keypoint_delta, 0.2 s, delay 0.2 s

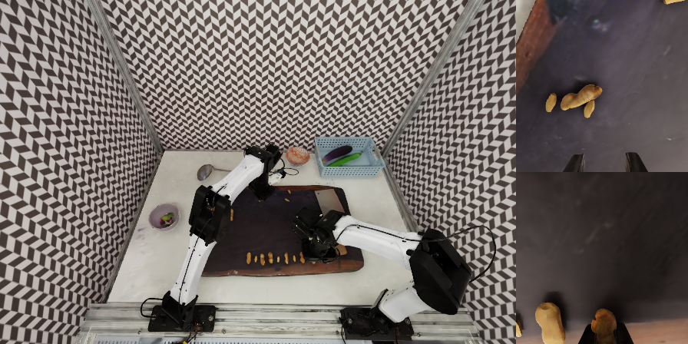R 200 813 280, 1 100 -1, 100 -1 0, 13. L 16 772 506, 2 100 5, 60 3 -80, 29. Camera 865, 1 77 63, 100 -1 0

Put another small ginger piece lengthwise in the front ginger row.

R497506500513499503487499504 L497514512497499485496501496
